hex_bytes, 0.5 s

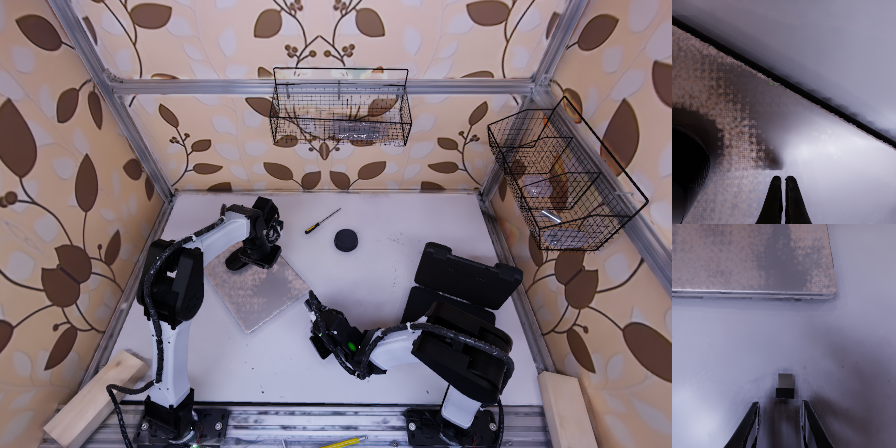R -57 869 357, -47 67 57, 77 -1 64, 25. L -215 851 539, 3 99 10, 93 1 -37, 0. Camera 893, -1 77 63, 100 1 0

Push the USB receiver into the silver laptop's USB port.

800800800800800800B7D801804802800800800FFF
